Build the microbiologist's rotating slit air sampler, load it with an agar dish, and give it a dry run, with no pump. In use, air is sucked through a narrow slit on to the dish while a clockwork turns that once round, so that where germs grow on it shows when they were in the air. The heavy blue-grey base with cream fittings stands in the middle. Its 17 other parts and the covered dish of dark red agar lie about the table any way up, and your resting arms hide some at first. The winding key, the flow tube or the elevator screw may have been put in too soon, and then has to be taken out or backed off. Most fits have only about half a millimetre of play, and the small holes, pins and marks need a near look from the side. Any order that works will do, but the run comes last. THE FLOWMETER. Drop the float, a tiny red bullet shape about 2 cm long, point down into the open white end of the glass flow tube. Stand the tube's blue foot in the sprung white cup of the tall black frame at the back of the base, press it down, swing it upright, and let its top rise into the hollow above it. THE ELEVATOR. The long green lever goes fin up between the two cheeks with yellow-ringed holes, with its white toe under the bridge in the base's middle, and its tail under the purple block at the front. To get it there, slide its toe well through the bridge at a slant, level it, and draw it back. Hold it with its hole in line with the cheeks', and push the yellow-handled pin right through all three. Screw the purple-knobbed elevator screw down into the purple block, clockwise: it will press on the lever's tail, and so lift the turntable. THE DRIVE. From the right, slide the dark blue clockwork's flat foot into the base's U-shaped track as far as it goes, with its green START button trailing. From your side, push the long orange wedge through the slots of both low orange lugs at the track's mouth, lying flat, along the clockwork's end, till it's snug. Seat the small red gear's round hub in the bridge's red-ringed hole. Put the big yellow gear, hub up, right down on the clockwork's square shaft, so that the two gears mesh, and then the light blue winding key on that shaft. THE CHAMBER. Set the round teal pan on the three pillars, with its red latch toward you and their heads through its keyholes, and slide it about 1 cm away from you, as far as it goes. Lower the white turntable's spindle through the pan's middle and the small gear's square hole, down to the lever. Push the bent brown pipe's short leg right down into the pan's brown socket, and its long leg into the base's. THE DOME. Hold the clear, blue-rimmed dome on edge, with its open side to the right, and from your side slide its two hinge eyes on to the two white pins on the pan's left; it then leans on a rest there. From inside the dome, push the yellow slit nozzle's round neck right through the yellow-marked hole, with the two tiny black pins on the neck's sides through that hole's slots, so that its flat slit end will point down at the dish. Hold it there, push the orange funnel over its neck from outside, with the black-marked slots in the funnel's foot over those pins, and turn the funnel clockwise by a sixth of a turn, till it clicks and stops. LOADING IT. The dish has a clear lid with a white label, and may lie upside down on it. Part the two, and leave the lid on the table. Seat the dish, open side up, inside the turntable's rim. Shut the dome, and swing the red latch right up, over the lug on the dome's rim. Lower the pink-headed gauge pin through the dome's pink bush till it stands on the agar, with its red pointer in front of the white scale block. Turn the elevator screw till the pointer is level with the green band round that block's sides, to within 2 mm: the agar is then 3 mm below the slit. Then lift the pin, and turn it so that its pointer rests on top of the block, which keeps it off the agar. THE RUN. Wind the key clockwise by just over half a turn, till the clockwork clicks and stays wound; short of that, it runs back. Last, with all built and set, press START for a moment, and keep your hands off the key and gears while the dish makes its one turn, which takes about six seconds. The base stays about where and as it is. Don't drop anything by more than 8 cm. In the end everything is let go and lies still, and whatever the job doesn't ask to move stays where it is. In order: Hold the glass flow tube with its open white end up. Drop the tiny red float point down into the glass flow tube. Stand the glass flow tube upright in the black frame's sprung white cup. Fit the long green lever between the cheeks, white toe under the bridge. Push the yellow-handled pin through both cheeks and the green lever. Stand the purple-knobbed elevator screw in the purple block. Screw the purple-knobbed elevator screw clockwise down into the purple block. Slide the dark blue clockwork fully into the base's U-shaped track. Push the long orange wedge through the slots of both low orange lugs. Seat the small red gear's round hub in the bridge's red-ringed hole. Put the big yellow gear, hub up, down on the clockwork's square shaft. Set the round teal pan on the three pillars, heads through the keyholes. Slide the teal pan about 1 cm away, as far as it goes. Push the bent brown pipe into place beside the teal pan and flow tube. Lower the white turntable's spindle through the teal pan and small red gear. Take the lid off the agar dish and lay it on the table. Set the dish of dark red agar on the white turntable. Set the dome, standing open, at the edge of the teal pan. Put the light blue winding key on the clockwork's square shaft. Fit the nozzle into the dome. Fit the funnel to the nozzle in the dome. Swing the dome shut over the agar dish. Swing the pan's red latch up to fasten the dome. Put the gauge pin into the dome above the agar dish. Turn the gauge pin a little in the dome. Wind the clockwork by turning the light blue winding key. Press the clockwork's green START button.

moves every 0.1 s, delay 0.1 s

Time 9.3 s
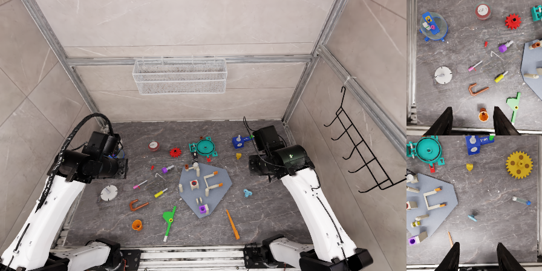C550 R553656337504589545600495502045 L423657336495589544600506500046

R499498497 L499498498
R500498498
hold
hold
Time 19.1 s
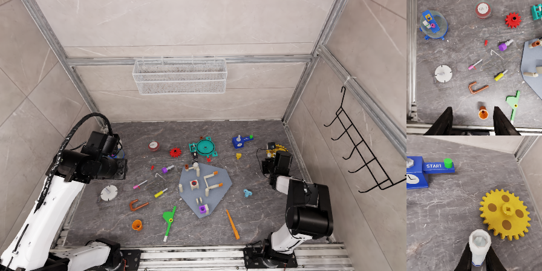C550 R585707378512557581598483498017 L423656335495590544600506500045

R498476516522512506490
R497479514521512506490
R497479513520511506490
R498477513519510505490
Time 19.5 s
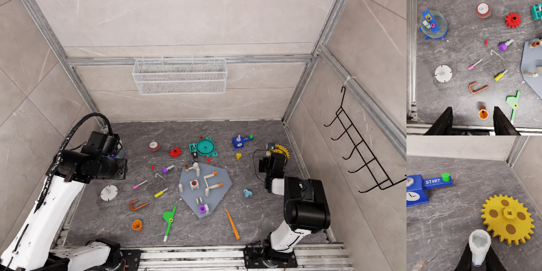C550 R583707380517549586599489487017 L423656335495590544600506500045

R499476513518509504490
R498476512518508504490
R498481510516507503490
R498484508514506503490
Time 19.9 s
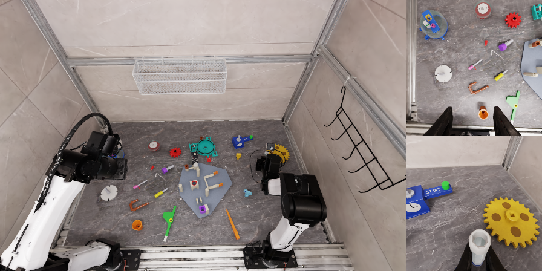C550 R581707382520542588598495480017 L423656335495590544600506500045

R499485508513505502490
R499483508512504502490
R499484507511503501490
R498486506511503501490
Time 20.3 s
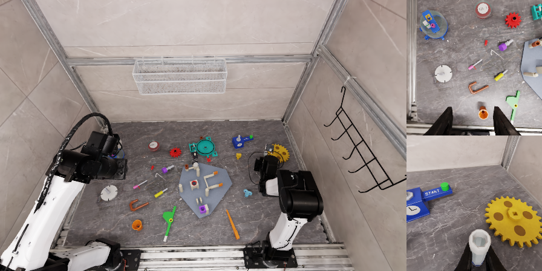C550 R581709383522540589597497477017 L423656335495590544600506500045

R499488506510502501490
R499488505509502501490
R500486505509502500490
R500485505510502500490
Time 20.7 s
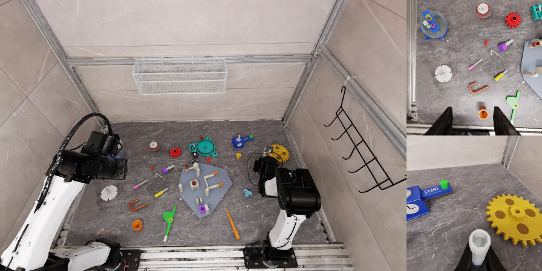C550 R580711383522540589597498476017 L423656335495590544600506500045

R500487505509502500490
R499487505509502500490
R499486505509502500490
R499485505509502500490
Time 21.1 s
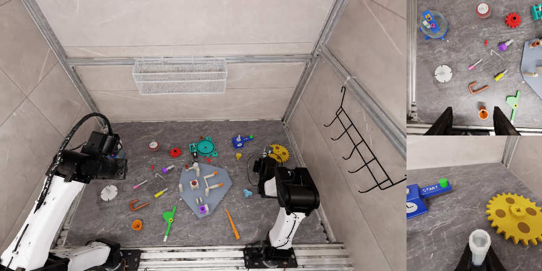C550 R580712383523539589597498476017 L423656335495590544600506500045

R500486505508502500490
R500487504508502500490
R500487504508501501490
R500486504507501501490
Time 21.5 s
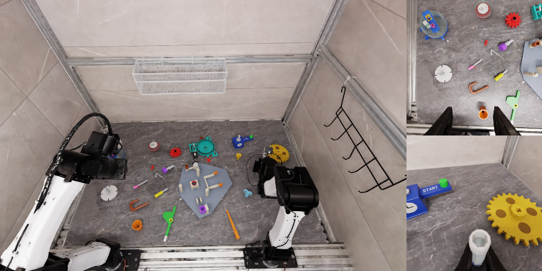C550 R580712383523539589597498476017 L423656335495590544600506500045

R499487504507501501490
R499487504507501501490
R499487504507501501490
R500487504506501500490
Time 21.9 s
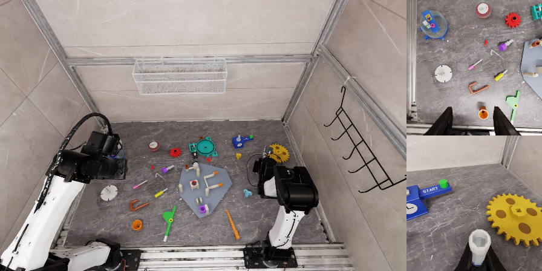C550 R580712383523538590597499476017 L423656335495590544600506500045

R500489503505501500490
R500492502504501500490
R500494501
R500497501
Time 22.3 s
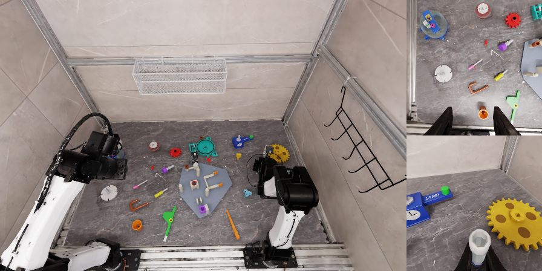C550 R580709384523534591597500475017 L423656335495590544600506500045

hold
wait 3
R500503500
R500506500
R500509500
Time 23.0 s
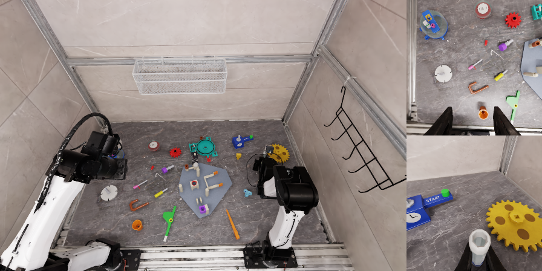C550 R580709384524533591597501474017 L423656335495590544600506500045

R500510500
R500509500
R500508500
R500505500
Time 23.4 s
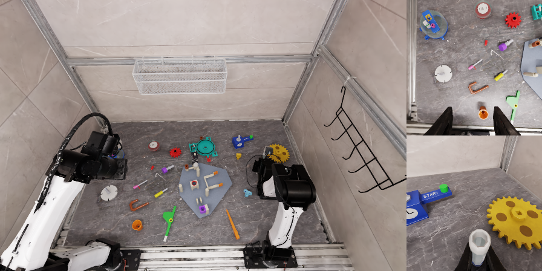C550 R580712384524533591597500475017 L423656335495590544600506500045

R500503499
R500503499
R500503499
R500503499
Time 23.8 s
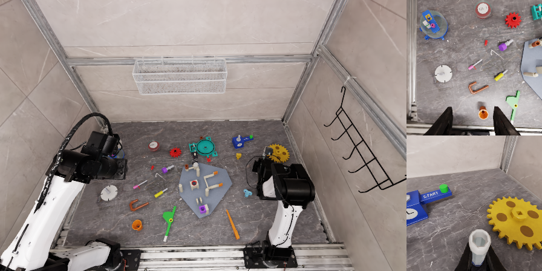C550 R580712385524532592597501475017 L423656335495590544600506500045

R500503499
R500503499
R500503499
R500503499
R500503499
R500503499
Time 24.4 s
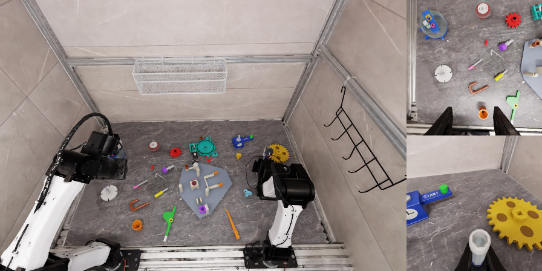C550 R580712385524532592597501475017 L423656335495590544600506500045

R500503499
R500503499
R500503499
R500503499
R500503499
R500503499
R500503499
R500503499
R500503499
R500503499
R500503499
R500503499
R500500500500500500490
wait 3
R500500500500500500524
R500500500500500500524
R500499500500500500517
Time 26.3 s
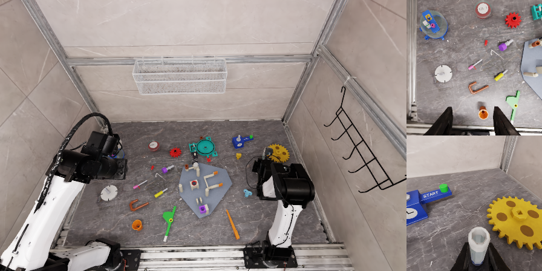C550 R580713384524533591597500475031 L423656335495590544600506500045

R500493503
R500490504504500500500
R500490504504500500500
R500490504504500500500
R501490504504500500500
R501491504503500500500
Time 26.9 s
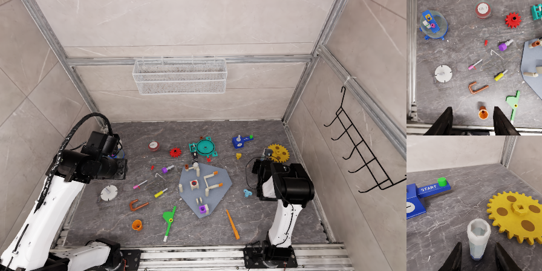C550 R580715384524535591597500475039 L423656335495590544600506500045

R500491503503500500500
R500492503
R500493503
R500493503
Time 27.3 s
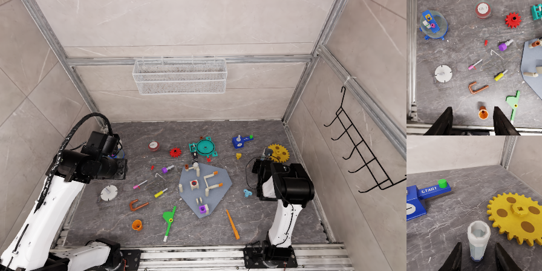C550 R580714384524534591597500474039 L423656335495590544600506500045

R500494502
R500495501
R500498501
hold
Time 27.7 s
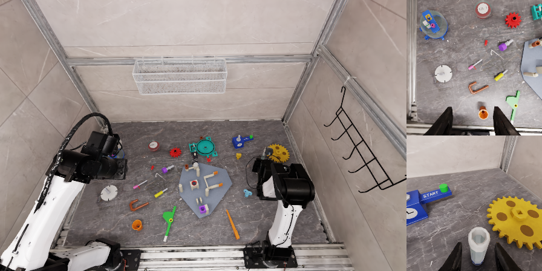C550 R580712384524532592597501474039 L423656335495590544600506500045

hold
hold
R500502499
R500502499
R500502499
R500502499
R500502499
R500502499
R500502499
R500502499
R500502499
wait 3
R500502499497500500500
R501502499495500501500
R501502499492500502500
R500500501490500503500
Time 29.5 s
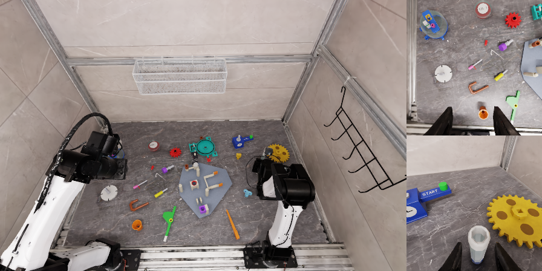C550 R580713384524535591597500474039 L423656335495590544600506500045

R500500502488500503500
R500504500486500503500
R500509497483500504500
R500511495482500504500
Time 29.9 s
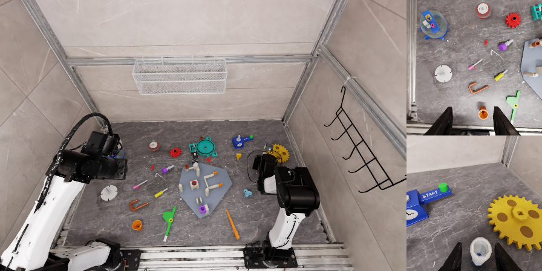C550 R580711386523542588597500474039 L423656335495590544600506500045

R500510495482500504500
R501509494483500504500
R501509494485500504500
R501508493486500503500
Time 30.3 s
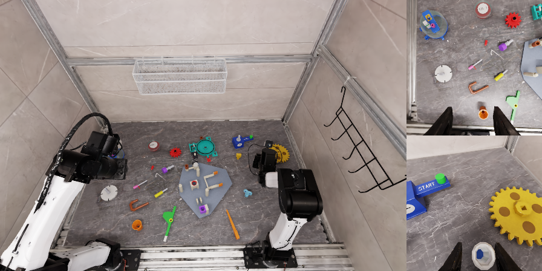C550 R580712386521555581597500474039 L423656335495590544600506500045

R500506494490500503500
R500503496494500502500
R501500497497500501500
R501497499
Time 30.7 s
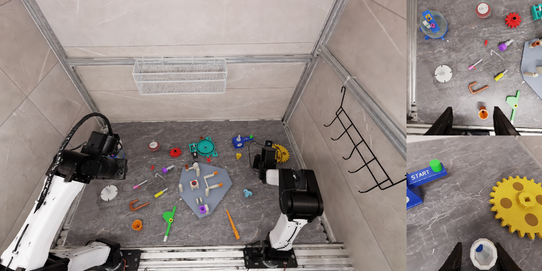C550 R580715384520563575597499475039 L423656335495590544600506500045

R502496501
R501495502
R501495502
R500497501
